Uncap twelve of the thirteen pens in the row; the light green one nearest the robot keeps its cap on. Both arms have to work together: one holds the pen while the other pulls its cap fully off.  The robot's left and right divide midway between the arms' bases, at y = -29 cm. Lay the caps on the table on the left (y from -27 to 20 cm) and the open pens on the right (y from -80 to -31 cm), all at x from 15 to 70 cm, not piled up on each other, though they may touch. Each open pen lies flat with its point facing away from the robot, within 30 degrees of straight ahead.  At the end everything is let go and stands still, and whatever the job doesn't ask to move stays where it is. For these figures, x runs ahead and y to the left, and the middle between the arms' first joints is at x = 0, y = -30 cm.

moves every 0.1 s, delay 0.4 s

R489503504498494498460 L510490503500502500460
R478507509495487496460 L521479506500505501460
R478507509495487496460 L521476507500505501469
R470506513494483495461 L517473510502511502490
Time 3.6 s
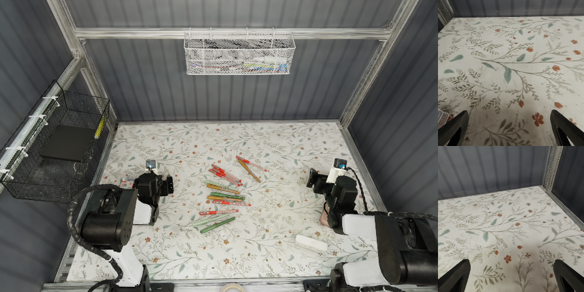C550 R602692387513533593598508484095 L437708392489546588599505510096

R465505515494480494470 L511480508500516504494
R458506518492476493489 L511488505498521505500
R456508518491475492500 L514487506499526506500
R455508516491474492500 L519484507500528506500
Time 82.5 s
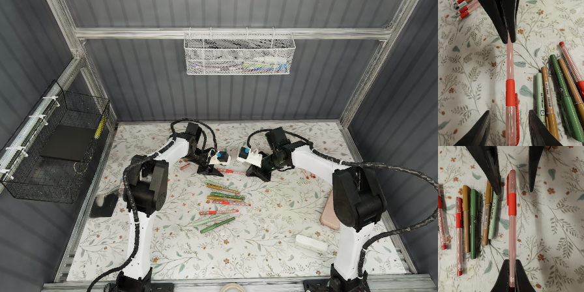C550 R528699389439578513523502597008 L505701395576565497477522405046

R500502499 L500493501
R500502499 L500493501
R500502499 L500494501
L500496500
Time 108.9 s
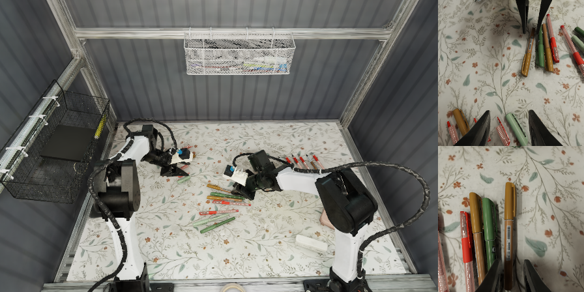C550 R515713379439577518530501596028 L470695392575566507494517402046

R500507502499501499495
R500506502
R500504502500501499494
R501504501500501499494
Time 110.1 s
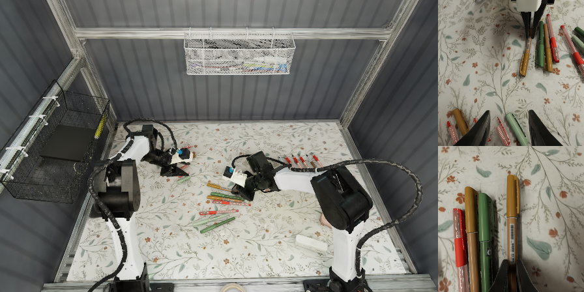C550 R514716379439578517530502596010 L470695392575566507494517402046

R502475499504501502500 L529504497503506500500
R502470499505500503500 L532505496503507500500
R513462501503498502500 L537507494502507500500
R522457504501496501500 L536508494502506500500
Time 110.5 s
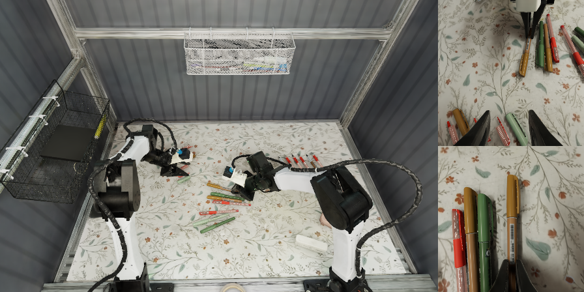C550 R514716380439577518530501595010 L471695392575566507494518402046

R523461504500495500500 L529509495502505500500
R524460505500494501500 L531509496502505500500
R520463500500493502500 L531510497503505500500
R516466497499493502500 L528510497502505500500
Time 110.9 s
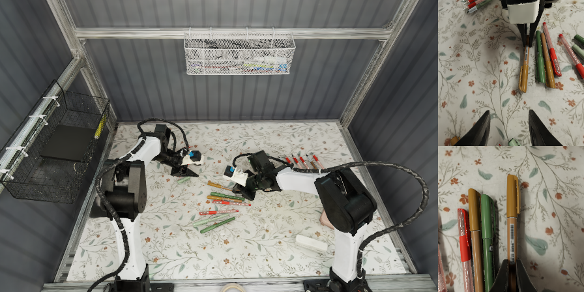C550 R517712379440578518529501596010 L483696391576565502485521404046

R509470496500494503500 L525509496
R503473496502495504500 L520508496
R499475496502496504500 L517505497
R498475498503496505500 L513505497
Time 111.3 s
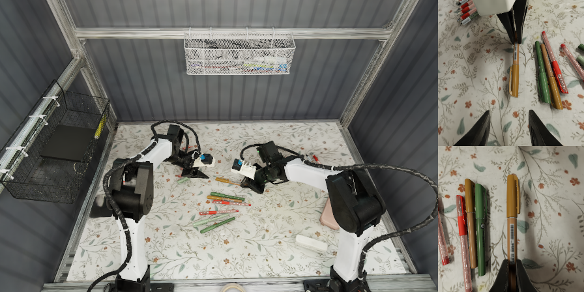C550 R525707382443581515528502596010 L494697389576565499478525406046

R497475499503497505500 L511504497
R497474501504497505500 L509503497
R497477502504498505500 L508502498
R498484502503499504500 L508501498
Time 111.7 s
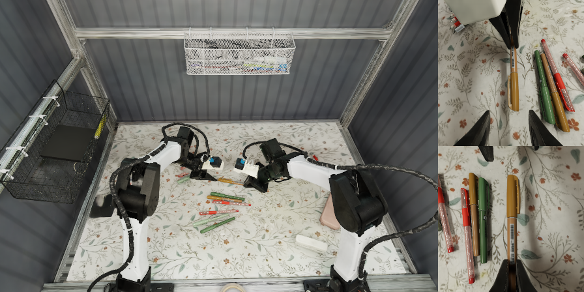C550 R526706381443582512526504596010 L500699388576565497476524406046

R500495500 L508501498
L506501497
R500504500 L504500498
R500504500
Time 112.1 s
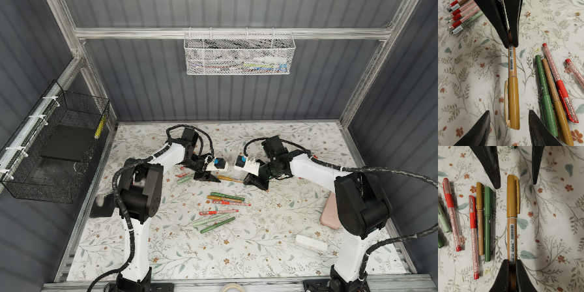C550 R525699381439578514524501597010 L503700388576565497476524406046

R501504500
R501504500
R501504500
R501504500 L500499499
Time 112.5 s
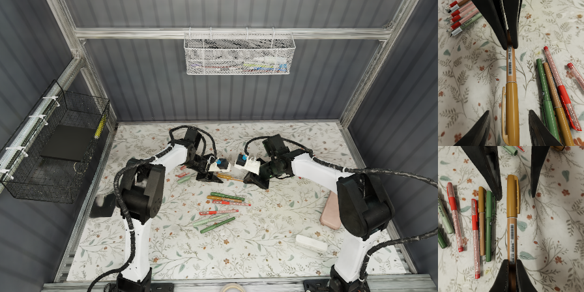C550 R525699381439578513523502597010 L505700387576565497477523406046

R501504500 L500498499
R500504500 L500496500
R500504500 L500495500
R501504499 L500495500
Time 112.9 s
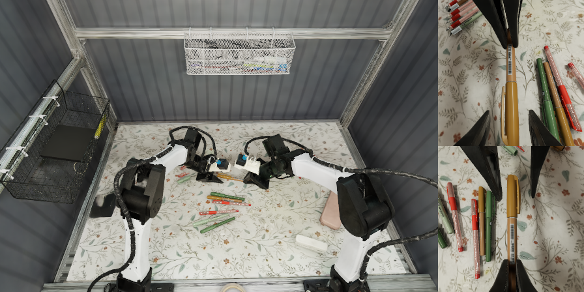C550 R525699381439578513523502597010 L505701387575566497477523405046

R501504499 L500495500
R501504499 L500495500
R500503499 L500496500
R500502500
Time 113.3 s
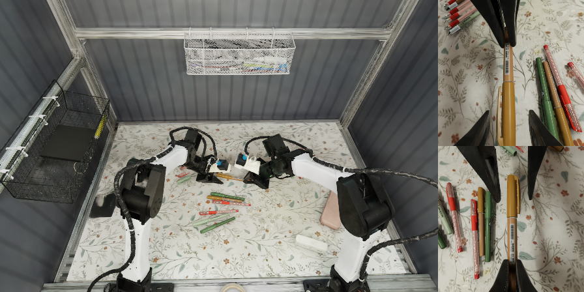C550 R525699381438578514523501597010 L505701387575566497477523405046

R500502500
hold
hold
hold
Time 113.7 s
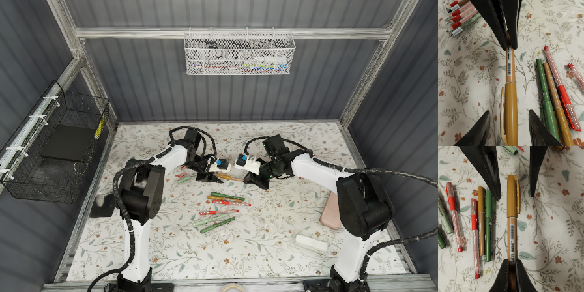C550 R525699381439578514523501597010 L505700387576565498477524406046

hold
R500500500500500499490 L500501500500500500460
L500501500500500500460
L500501500500500500475
L500500500500500500486
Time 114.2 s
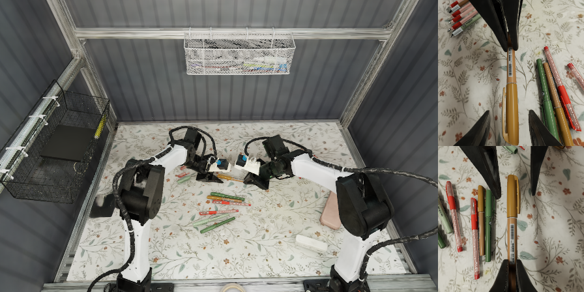C550 R525700381439578513523502597010 L505700387576565498477524406046

L500500500500500500486
L500500500500500500486
R508503498498502496491 L493501504500497503490
R516507496495504493491 L485502509501495505490
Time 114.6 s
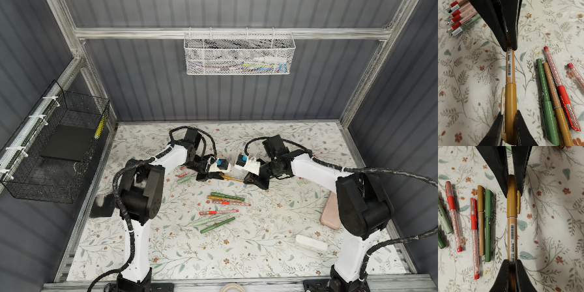C550 R526700381439578513524502597009 L505700387575566498477524406015

R523510493493505490491 L479503512501494507490
R529513491491506487491 L472503515502492509490
R536515489490507485491 L466505518502490512490
R543518486488509482491 L459505522503488514490
R551516484488509483491 L450503524502488514490
R560513482489508483491 L443499526502489514490
R568514491490516484491 L433502522500482512490
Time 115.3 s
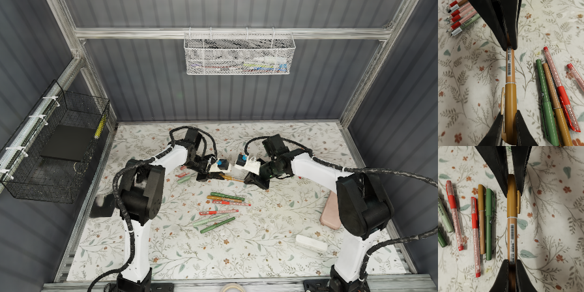C550 R526699381440579512524503597009 L505700387575566498477524406015

R562511500494522489491 L438502512497479505490
R540502510501523496491 L457503494495480499490
R529495519506524501491 L469503490494480496490
R527491528509526503491 L469503494494479495490
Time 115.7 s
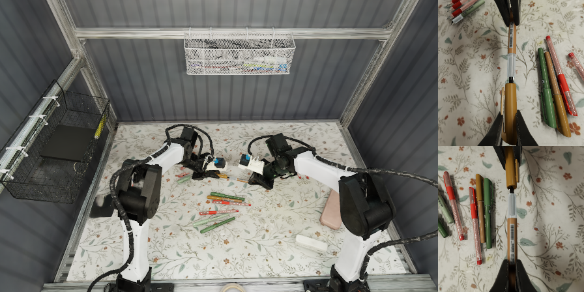C550 R539703380450586510533508594009 L492700392569572506485522404015

R529490533510528504491 L466502499495477494490
R529489534511528504491 L465502500495476493490
R528489534511528504491 L467502498495477492490
R528488534511528504491 L470505499495477492490
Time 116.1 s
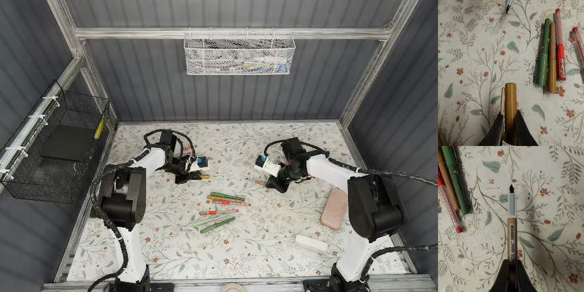C550 R550706382457588519553508584009 L480702387567573514505514401015

R528488535511529504491 L472509499495477491490
R528492534512529504491 L479516501496479491490
R529497533512529504491 L485520504497481492490
R525507528511528503491 L492518508499487494490
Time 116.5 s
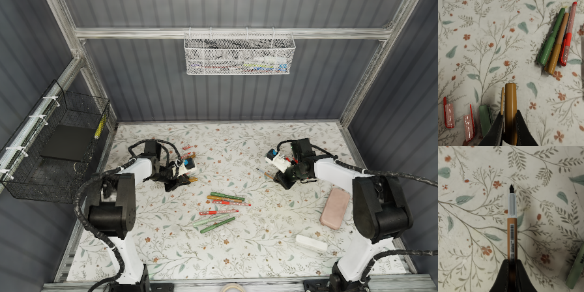C550 R559708390463586534573504568009 L468705384565572525530506405015

R521514525511527503491 L496514511502492495490
R513518519508520503491 L496509511503496497490
R508517514507513502491 L497509508501498498490
R504505513507508502491 L497508505500499498514
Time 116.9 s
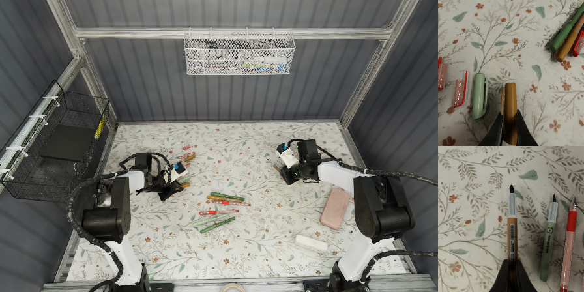C550 R568709397473583549589502546009 L463712381563571533548498413015

R502498510507505502491 L498508503499499498512
R502497506505503501514 L499493503500503498510
R502498505504502501510 L500478502500506499500
R501498504503502501507 L501476503501506499500
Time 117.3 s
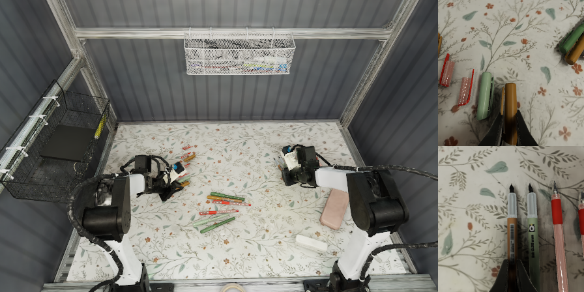C550 R571716400480581555594501533009 L462712383562569537551500414016

R497484502503498501500 L503474503503512499500
R494470499502495500500 L504476499505516500500
R493463497502493500500 L504478499505517500500
R481458493504486500500 L506481499505520500520
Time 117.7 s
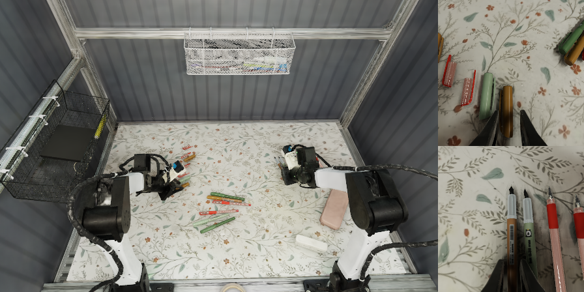C550 R571715401480579557595501531019 L462709385563569536549500413027

R468461489505479501500 L509483498505523500520
R470474488503481501500 L508490497503519500511
R463482484502478501500 L512492496502520499500
R461485482502477501500 L515492496502522500500
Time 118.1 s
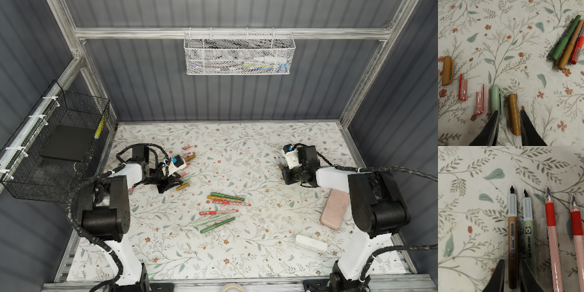C550 R570710400479580557594501534019 L463702386567567531536507407035

R466483485503480501500 L514493498502519499500
R462483483504478502500 L517493498503521499500
R461483482505476502500 L518493496502523499500
R467484484504479502500 L516495497501519499500
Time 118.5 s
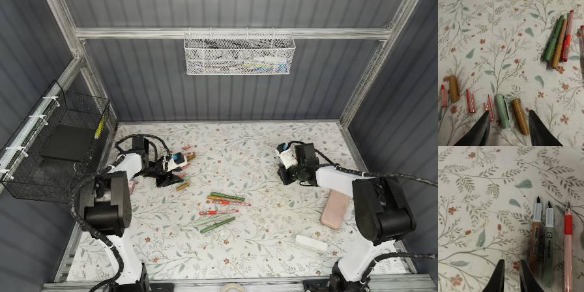C550 R561708396469580552587501550019 L464698388571567523519513403046

R463485481504478502500 L511498494499513498500
R461486479504476502500 L506501489497507498500
R466485483504480502500 L504501492497504498500
R463486481503478502500 L504501495497503498500
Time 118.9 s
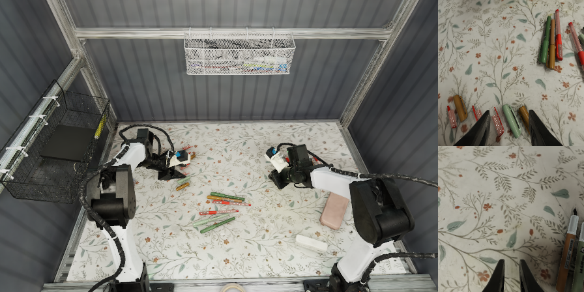C550 R551707391460579546575501566019 L469695392573567513500520402046

R462486481503476502500 L504501496497502498500
R467486485503479503500 L503501498498502498500
R463490482502478503500 L502501499
R464495480501477502500
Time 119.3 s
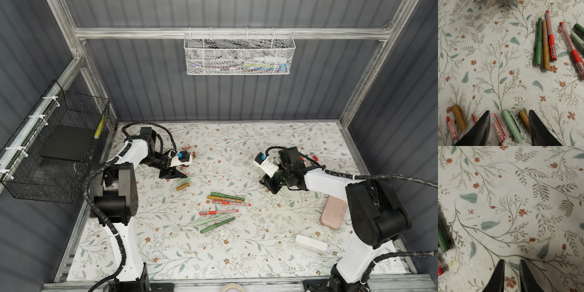C550 R542707386452579538563500578019 L470695389573567509495519402046

R467497481501480501500
R469498482501480502500
R474499484501482502500
R475501486501483502500
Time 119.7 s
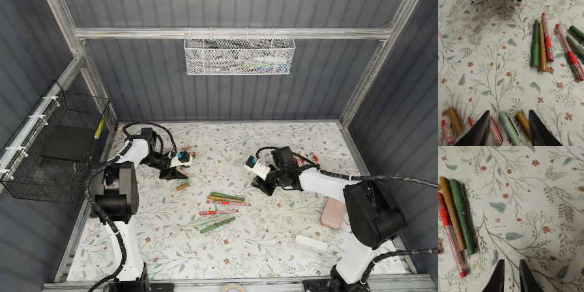C550 R532705381445578530547499588019 L470695389575566507493518402046

R477500486500484502500
R481498489500487502500
R486498492501490502500
R489500493501492503500
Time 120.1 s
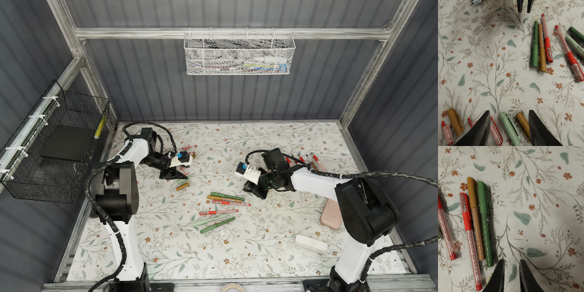C550 R524707377441578522533498594019 L470695389575566507493518402046

R491502494500493503500
R491504494500494503500
R491505493500494502500
R491504493500494502500
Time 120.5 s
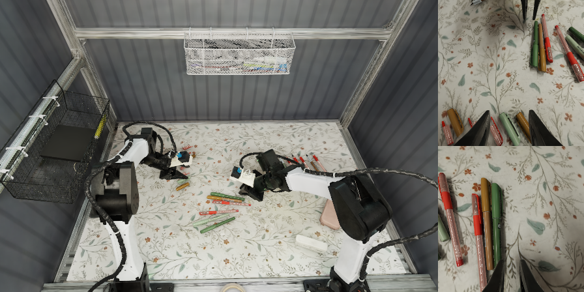C550 R521709375440578518526498597019 L470695389575566507493518402046

R492502493500494502500
R493500493500495502500
R494498494500495503500
R494498494500495503500
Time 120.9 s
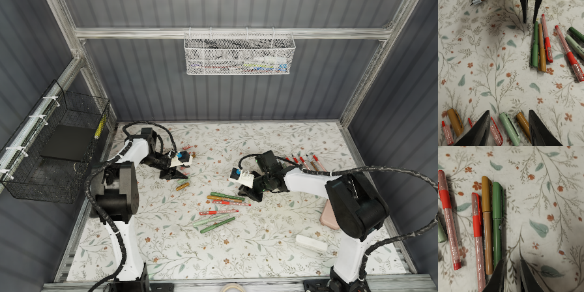C550 R520711375439578517524498597019 L470695389575566507493518402046

R495498493500495502500
R495499493499496502500
R496499494499497502500
R497500495
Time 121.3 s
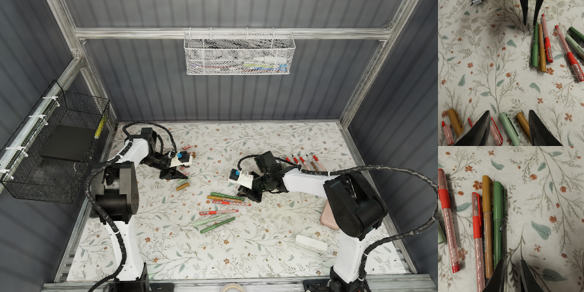C550 R520711375439577517523497597019 L470695389575566507493518402046

R499500497
hold
hold
hold
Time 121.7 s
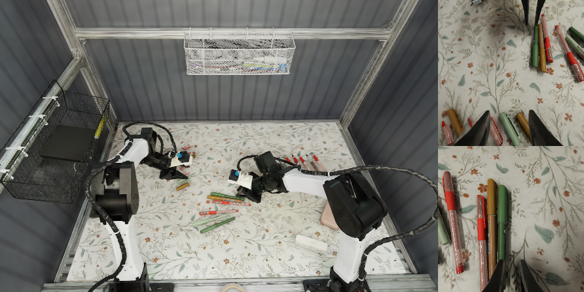C550 R519711374437576514520498598019 L470695389575566507493518402046

hold
R500502500500500499512
R500505500499500499512
R500507500499500498506
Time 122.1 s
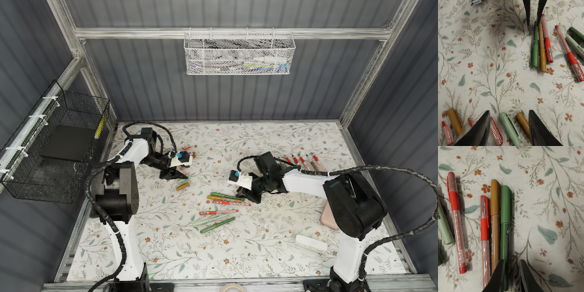C550 R519711374437576514520499598019 L470695389575566507493518402046

R501509501
R500508501498500498500
R500507502
R500508502499501498495
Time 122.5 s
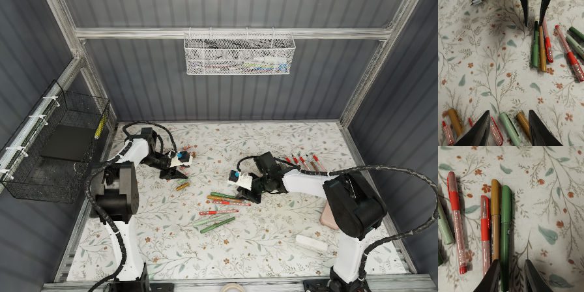C550 R518712373437577513519499598030 L470695389575566507493518402046

R501510502498501498495
R502511502498501497495
R503513502498501496500
R504516502498502496500
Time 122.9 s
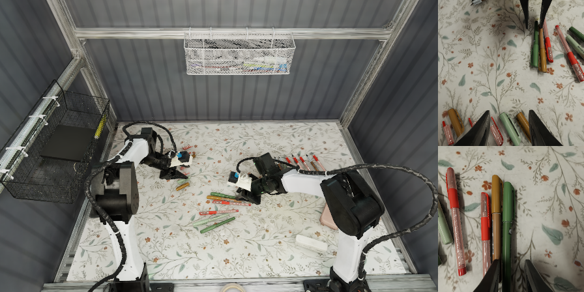C550 R518713373437576512519500598028 L470695389575566507493518402046

R505519502498502495500
R506519501498502495500
R500500500500500500500
R500500500
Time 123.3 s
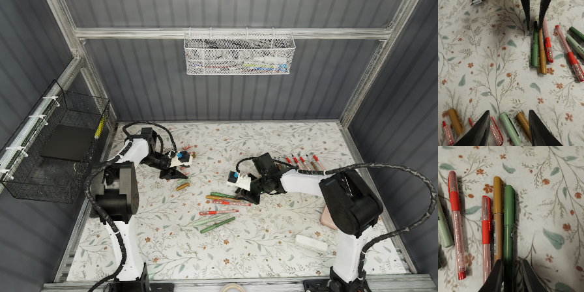C550 R517713373435575511518501598023 L470695389575566507493518402046

hold
hold
R501498499500500500500
R501495499
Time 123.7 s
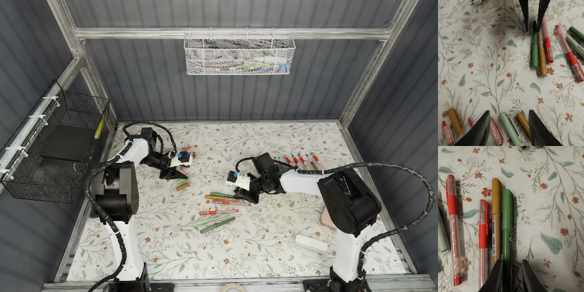C550 R516713374434574512517500599023 L470695389575566507493518402046

R501494499
R501496499
R501498499
R501500499
R501503499499500499500
R501504499
R501506499
R501508499498500498495
R501510499497500498495
R501512499497500498495
R502512500498501498500
R501509501
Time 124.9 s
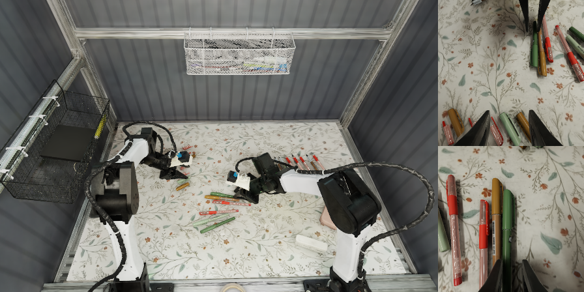C550 R516713374434574512517500599021 L470695389575566507493518402046

R501510501
R501510501
R502510500
R504510499498501497500
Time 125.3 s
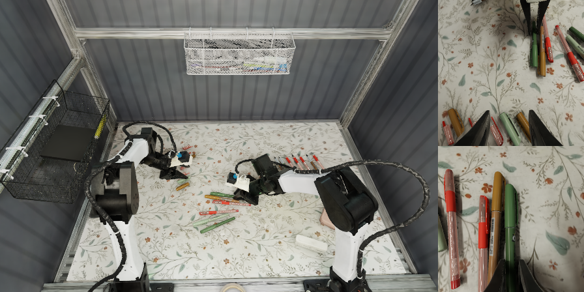C550 R516716374434574510517502599017 L470695389575566507493518402046

R504510498498501497500
R504510498498501497500
R504510498498501497500
R505510498498501497500
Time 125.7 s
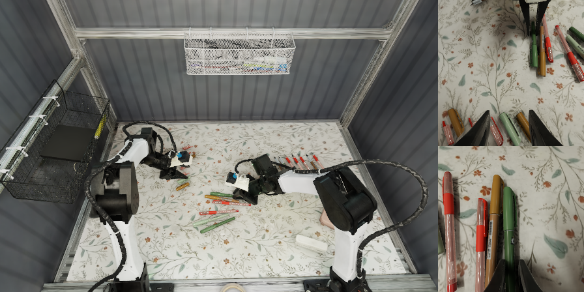C550 R515716374433573511516501599017 L470695389575566507493518402046

R500500500500500500500
hold
hold
hold
R500500500500500500495
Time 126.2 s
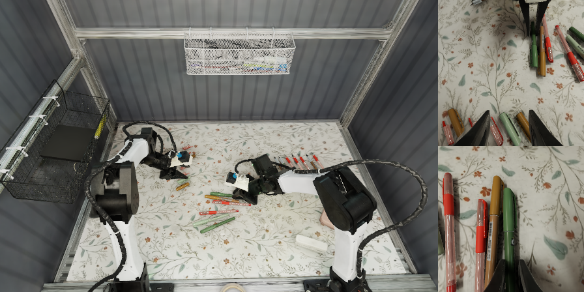C550 R515716374433573511516500599017 L470695389575566507493518402046

R500500500500500500495
R501500500500500500495
R501500501500500500495
R501500501500500500495
R501500501500500499495
R501500501500500499495
R501500501500501499495
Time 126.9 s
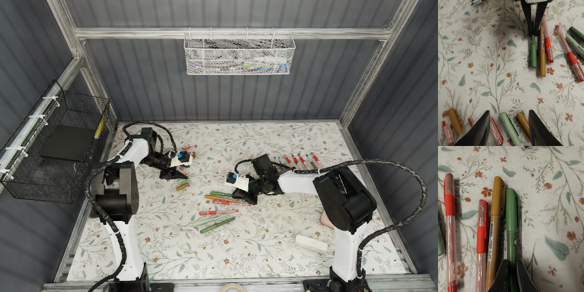C550 R515716374432573510516501599010 L470695389575566507493518402046

R501487501503501501507 L515502498501503500500
R501473501506501503500 L530505496502505499500
R501470501506501503500 L531505496502505499500
R507462507504503503500 L534507494502506499500
